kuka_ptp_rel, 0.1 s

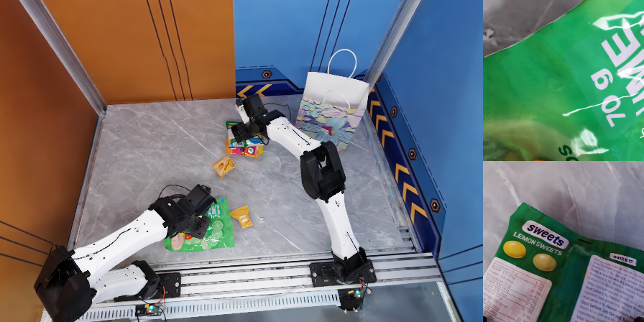R joints 27 136 114 -34 0 1, 532 -37 77, 51 25 -82, 44 -90 0, 91. L joints -48 69 45 -53 -5 -21, 162 145 85, 21 -10 -97, -44 -90 0, 19. Camera -125 19 954, 51 -3 -86, -7 -100 -1

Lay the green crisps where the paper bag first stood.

R: GRIP(91.8)
L: PTP_REL {A1 0.01, A2 0.06, A3 0.08, A4 -0.07, A5 0.03, A6 -0.27}
L: GRIP(17.3)
